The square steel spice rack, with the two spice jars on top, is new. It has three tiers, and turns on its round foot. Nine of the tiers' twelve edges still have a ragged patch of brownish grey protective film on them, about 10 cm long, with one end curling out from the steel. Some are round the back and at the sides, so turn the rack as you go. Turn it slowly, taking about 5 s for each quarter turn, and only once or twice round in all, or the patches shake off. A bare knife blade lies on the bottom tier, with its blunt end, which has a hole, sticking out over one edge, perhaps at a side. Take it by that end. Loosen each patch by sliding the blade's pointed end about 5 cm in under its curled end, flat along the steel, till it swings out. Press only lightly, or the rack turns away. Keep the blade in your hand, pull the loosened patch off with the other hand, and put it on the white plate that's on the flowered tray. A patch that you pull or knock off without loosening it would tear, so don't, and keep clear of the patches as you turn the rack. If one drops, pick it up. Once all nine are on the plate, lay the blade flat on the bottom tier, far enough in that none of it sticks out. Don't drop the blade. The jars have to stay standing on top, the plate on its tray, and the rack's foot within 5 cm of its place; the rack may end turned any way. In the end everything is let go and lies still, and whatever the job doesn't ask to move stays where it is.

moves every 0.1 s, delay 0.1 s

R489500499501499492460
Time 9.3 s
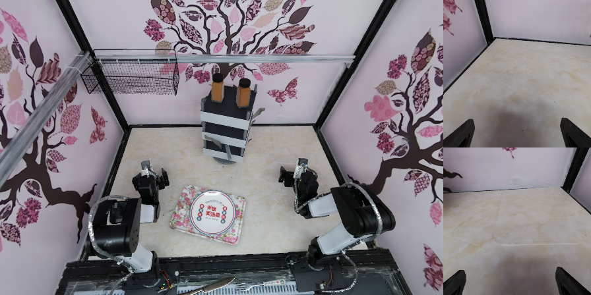C551 R589697381503533594600503496094 L424697374473535590596504527094

R478500498501499483460
R469499497502498476478
R469495498504499473500
R472489501507501472500
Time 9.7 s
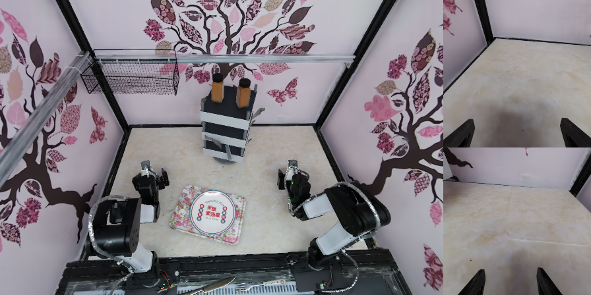C551 R579700379502534594599489502053 L424697374473535590596504527094

R472484503509501473500
R470482504510501473500
R471482503510501473500
R470483503510500473500
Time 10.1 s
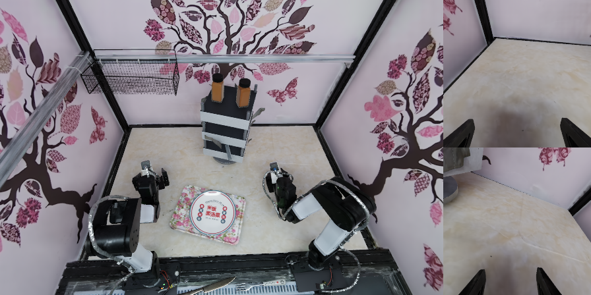C551 R567699378504529595592461508053 L424697374473535590596504527094

R469483502509500474500
R468483502509500474500
R467483501509500474500
R466485501508500474500
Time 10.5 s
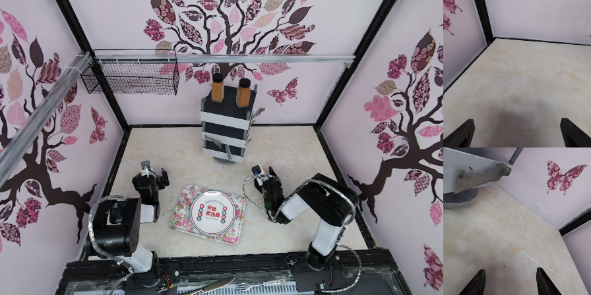C551 R554697378505522597577438510053 L424697374473535590596504527094

R466486500508500474500
R466486500508500474500
R465487499508499474500
R465488499507499474500
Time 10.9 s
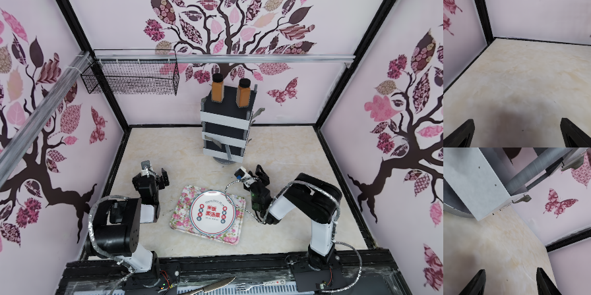C551 R542695378504515599557419510053 L424697374473535590596504527094

R463488499507499475500
R462488498507499475500
R462489498507498475500
R465490497506498475500
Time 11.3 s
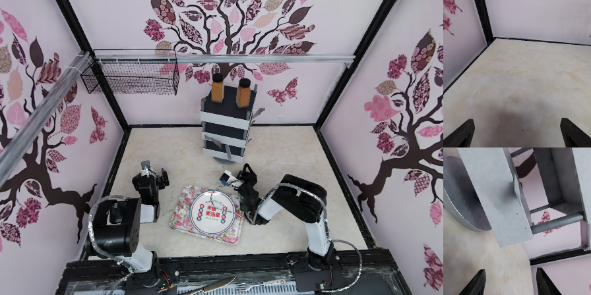C551 R528693377501508600534406507053 L424697374473535590596504527094

R470490498506499478500
R474491498505500481500
R479492498504500485500
R483492498504500489500
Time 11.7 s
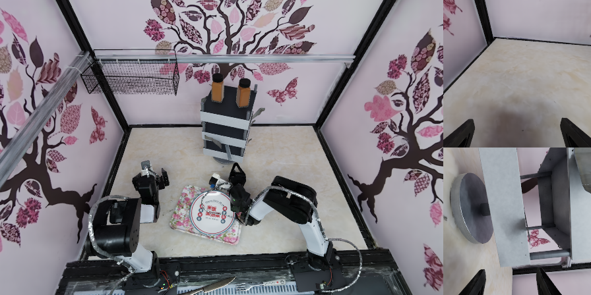C551 R518691377498504600513401504053 L424697374473535590596504527094

R486493498503500492500
R488494499503501494500
R488495499502501495500
R488495499502501495500
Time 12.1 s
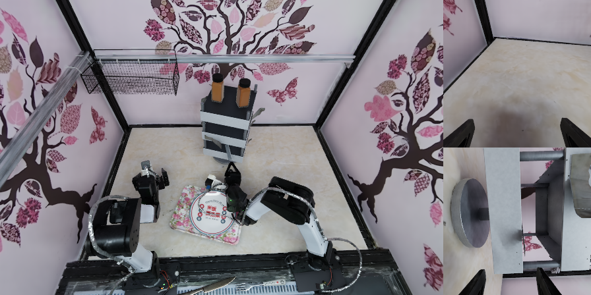C551 R514689377497501600503400502053 L424697374473535590596504527094

R489496498502500496500
R489498498502500495500
R492499498501500497500
R494499499
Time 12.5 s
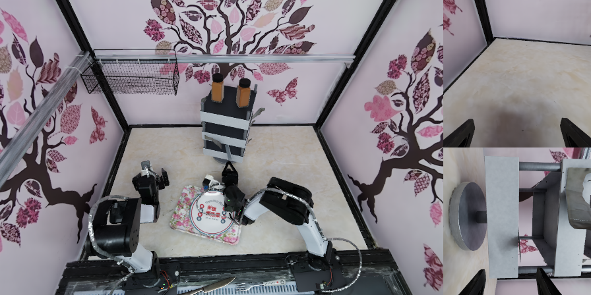C551 R511688377497500600498400500053 L424697374473535590596504527094

R496498499
R496498499
R496498499
R496498499
R497499499
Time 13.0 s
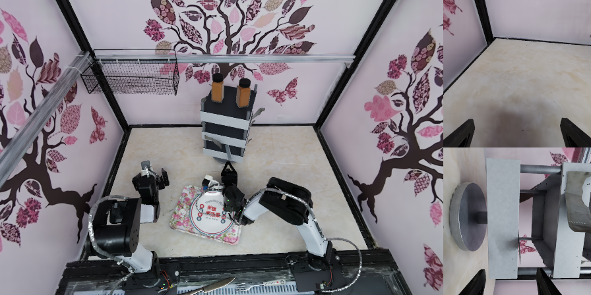C551 R511688377496500600497400500053 L424697374473535590596504527094

R498500499
hold
hold
hold
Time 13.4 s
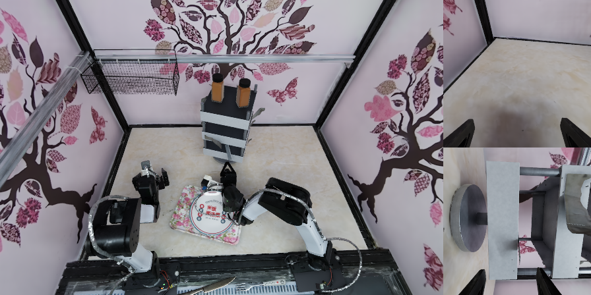C551 R510688376497500600497400500053 L424697374473535590596504527094

hold
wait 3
R502494507
R504488514
R506489519
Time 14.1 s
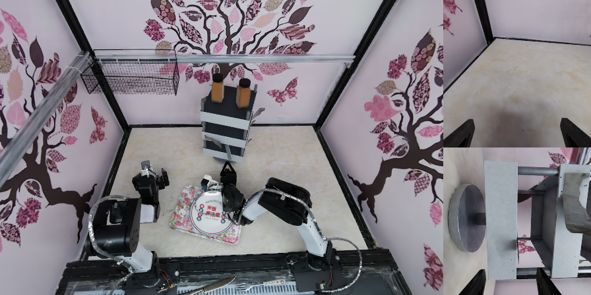C551 R510688377497499600498400499053 L424697374473535590596504527094

R506492521500500499500
R506493519
R502494512
R501496510
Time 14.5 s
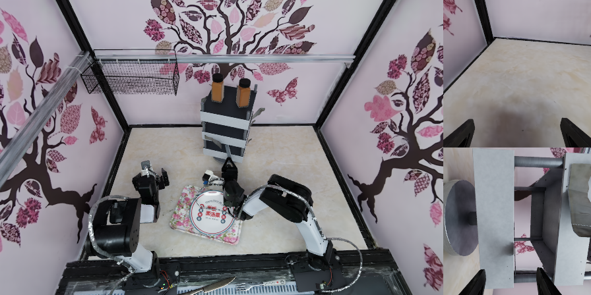C551 R512686382499499600499400499053 L424697374473535590596504527094

R502497510
R503496512
R504496513
R503496512
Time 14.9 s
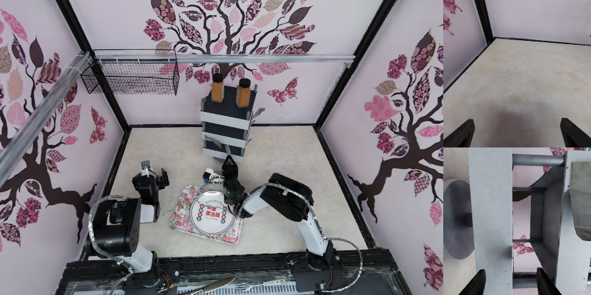C551 R512686384498499600499400499053 L424697374473535590596504527094

R502497509
R501497506
R500498504
R501498504
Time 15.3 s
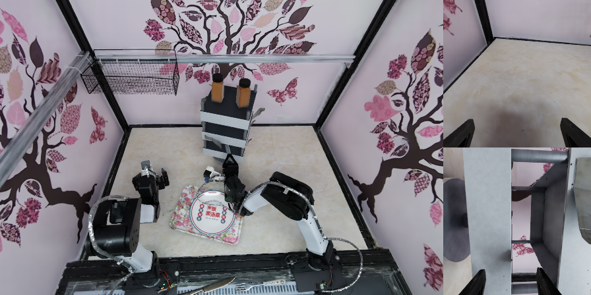C551 R513685386498499600498400499053 L424697374473535590596504527094

R501497504
R501498504
R501497503
R501496502
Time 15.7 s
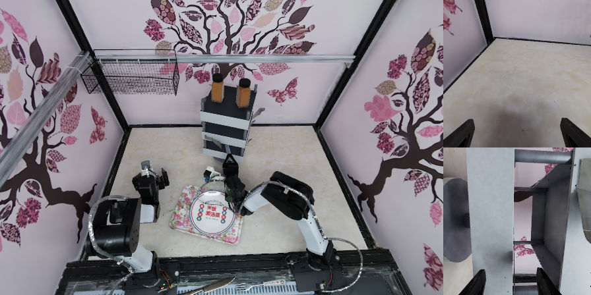C551 R513686386498500600497400500053 L424697374473535590596504527094

R500495501
R500494500
R500494500
R501494500
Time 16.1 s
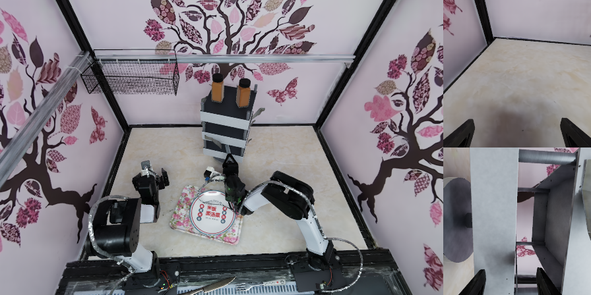C551 R513686387497500600496400500053 L424697374473535590596504527094

R500496500
hold
hold
hold
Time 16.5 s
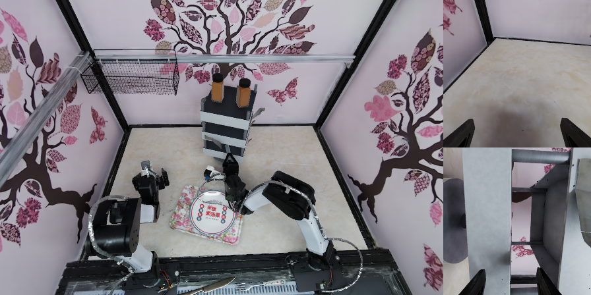C551 R513685387497500600497400500053 L424697374473535590596504527094

hold
R501500502500501501460 L513492501502504500500
R502500503500501501460 L526484502503508499500
R503500504500500500467 L536477502505511499500
R503501503500500500487 L532477502505510499500
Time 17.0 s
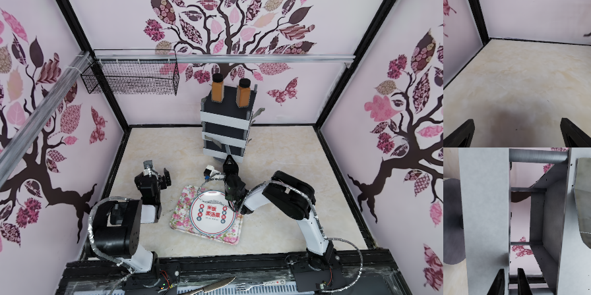C551 R513685387497499600498400499008 L428695374477534591597503523094

R502502501 L525483501504507499500
L520490500502506499500
R499502499 L519491500502506499500
R500502499 L519488500503506499500
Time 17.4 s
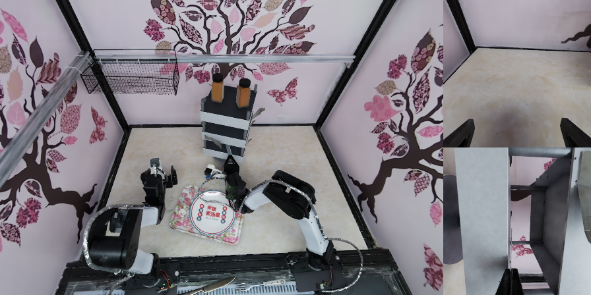C551 R514684388498499600498400499002 L437690375485531594599503515094

R500502499 L520487501503506499500
R500489496 L520486501503506499500
R500477493501499501499 L520486502503506498500
R497475480 L519484502503506498500
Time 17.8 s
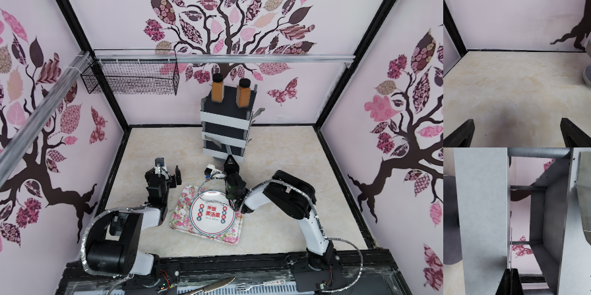C551 R514683388498499600498400499002 L442689374491530595600502509094

R496482468 L520483503504506498500
R491498456498500498499 L520482504504506498500
R490507452497501496499 L520481505505506498500
R496508465497502497499 L515482505505504498500
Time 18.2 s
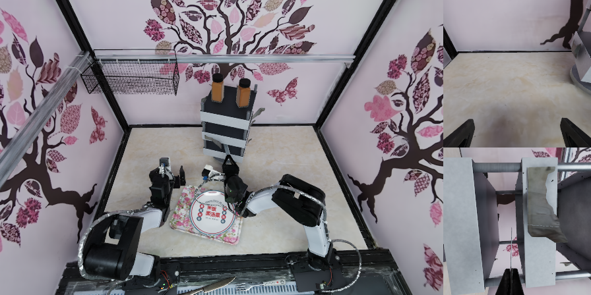C551 R510675379495496600502400497002 L448687374497530595600502503094

R501505468496501500499 L515481505505504498500
R503502467494500504499 L517479506505505498500
R508501473490496510499 L519477506505506498500
R509502481488492514499 L520477506505506498500
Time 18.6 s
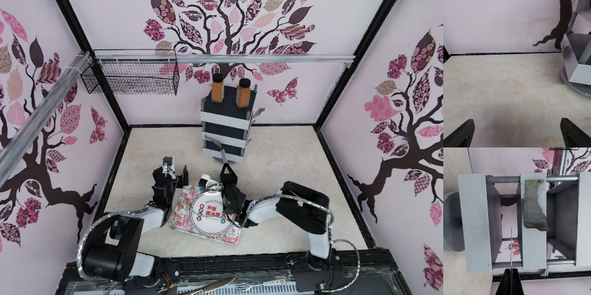C551 R508674368492499600504400500002 L452686374501529596600501498094

R516506494486491516499 L521479505505506498500
R515511500484489517499 L521481504505506498500
R515514503483488516499 L521481504504506498500
R513514502483487517499 L521480505504506498500
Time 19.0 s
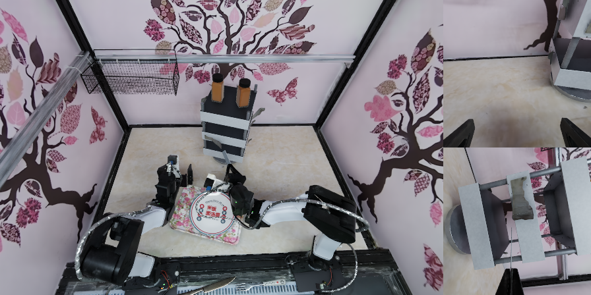C551 R513669365482507598523403511002 L458683375507527596600501492094

R511514500482486517499 L521479505505506498500
R510514500482486517499 L522479505505507498500
R510514499482486517499 L521480504505507498500
R510514498482486517499 L522480505505506498500
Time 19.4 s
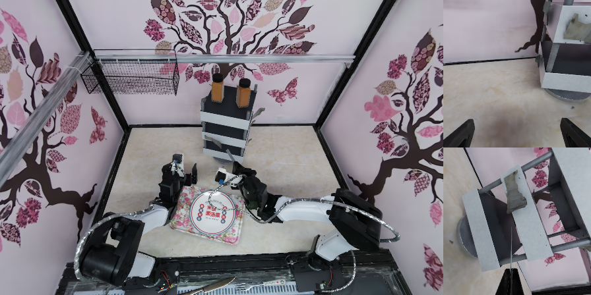C551 R518667367470514594540412526002 L464681375513526596599500486094

R509514497482485518499 L522480505504506499500
R509513497482485518499 L522481505504507499500
R508512497482484518499 L521483505504506499500
R507511496482484518499 L521485504503506499500
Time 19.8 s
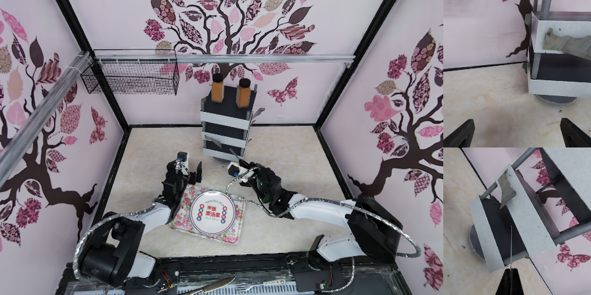C551 R524666369456519588552426542002 L470678376519523595598499481094

R507511495482484519499 L522485504503507499500
R506510494482483519499 L522485504503507499500
R506513494481483519499 L522486504503507499500
R506514495480483518499 L523488504503507500500
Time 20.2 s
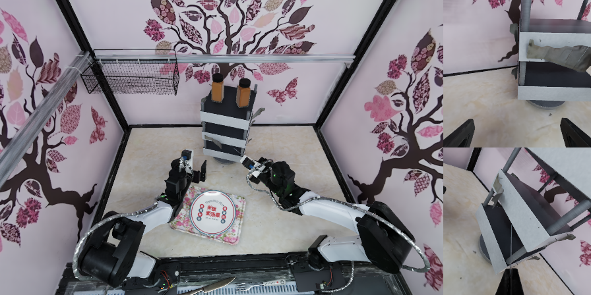C551 R530665371443520580560444557002 L476674377525521595597499475094

R505515495480483518499 L523487504503507500500
R505514494480484519499 L522486504503507500500
R506512494480484520499 L522484504503507500500
R507509495481484520499 L523484504504507500500
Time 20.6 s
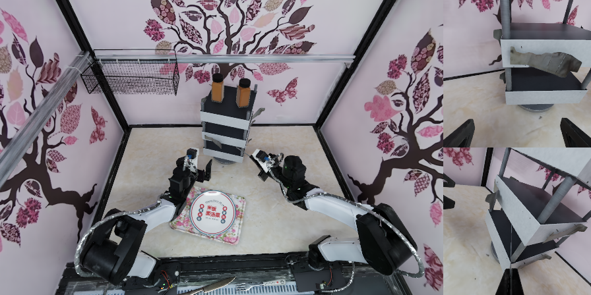C551 R535665373431519570562466571002 L482672377531519593595498469094

R506507497482485521499 L523484504504507500500
R505504498483485521499 L523485503504507500500
R494503500487487516499 L519484503504506500500
R486502501491490511499 L515485503504505500500
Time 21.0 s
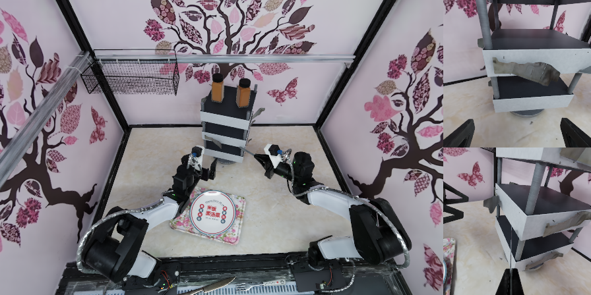C551 R540666375421514560559490580002 L488669377536517592593498463094

R482498503495493507499 L511487503503504500500
R482495504497495506499 L510490503503503500500
R485496505498497504499 L509490502503503500500
R487500506498498503499 L509491502503503501500
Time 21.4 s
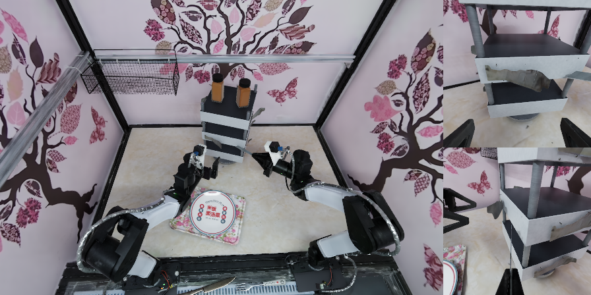C551 R537665376417511555555498584002 L490668378539516591592498461094

R488501506498498502499 L508489502503503500500
R488501507498499502499 L509488503503503500500
R490502506 L509488503503502500500
R492503505 L508490502503502500500
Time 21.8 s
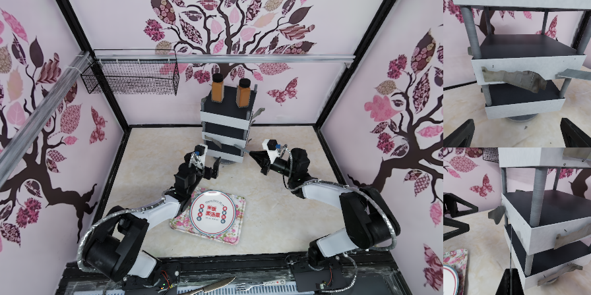C551 R534664378416509553553500585002 L491667378540515590592498460094

R494504504 L506492502
R495504504 L504493503
R496505503 L504493503
R496505503 L504493503
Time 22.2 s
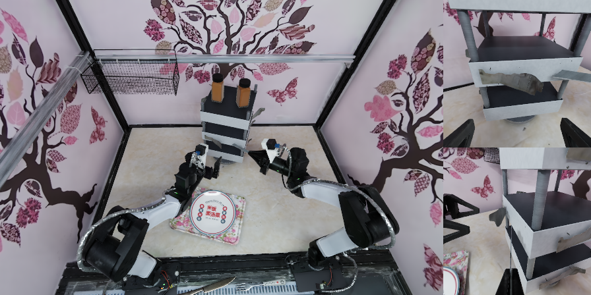C551 R533664378415508552553500585002 L492666377541515590591498459094

R496505503 L504493502
R497504503 L503495501
R499502502 L502497500
R500501502 L501498500
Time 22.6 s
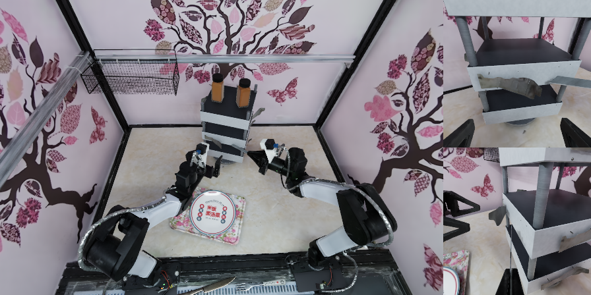C551 R532665378415509552553501585002 L493665378541514590591499459094

L501498500
L500498500
hold
hold
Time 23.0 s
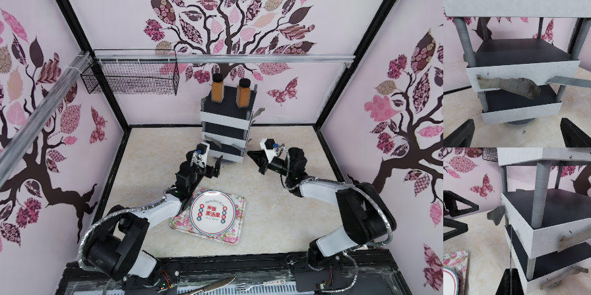C551 R532665379415509553553502585002 L493665378541514590591499458094

hold
R498501503 L503504509499500500500
R497502507499499500499 L507509518
R494502510 L508506524
R492502510 L507500524500500500500
R490503508498498500499 L503494515
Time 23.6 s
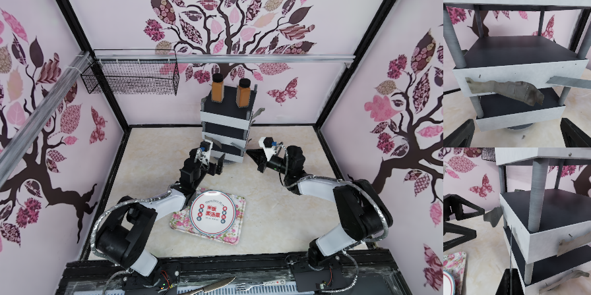C551 R531665381415509552552502585002 L496667383542515589590499457094

R490503508 L500495508
R489503508499498499499 L496501503
R488503508 L495504502
R488503507499498499499 L495504502
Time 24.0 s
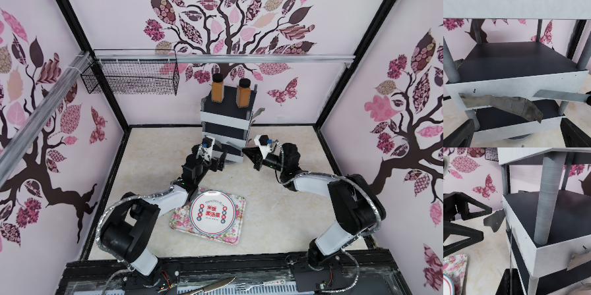C551 R526665383413509549549502587002 L498665386543513589590499457094

R488504507 L495504502
R487505506498498499499 L496503502
R486505506498498499499 L497503501
R485506506498498499499 L499503500
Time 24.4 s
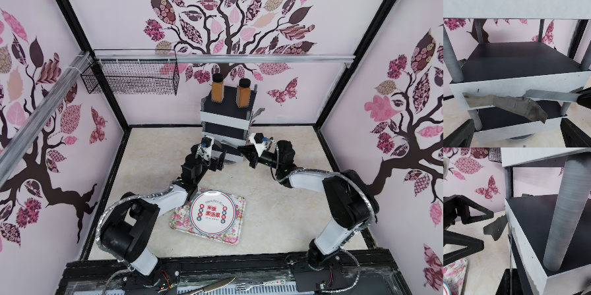C551 R522665385412508546546502589002 L497665386542513590590499457094

R485506505498498499499 L499503500
R487502502498498499499 L500503500
R490499499499498499499 L500503500
R495499498
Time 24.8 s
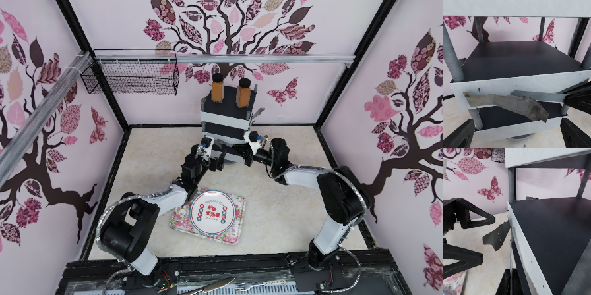C551 R516664387410507544544501590002 L497665386542514590590499457094

R498500496
R499501494499499499499
R499499493
R498500492
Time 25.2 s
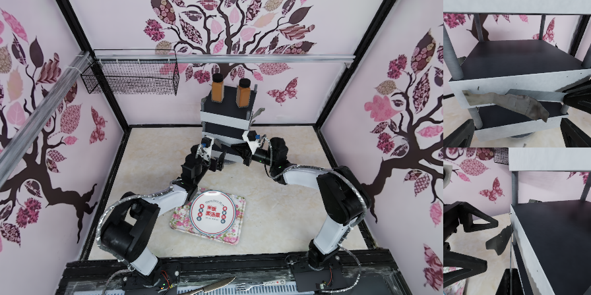C551 R515663386410507543543501590002 L497666386542514590590499457094

R498503491498498499499
R498504491
R500504492
R501504493
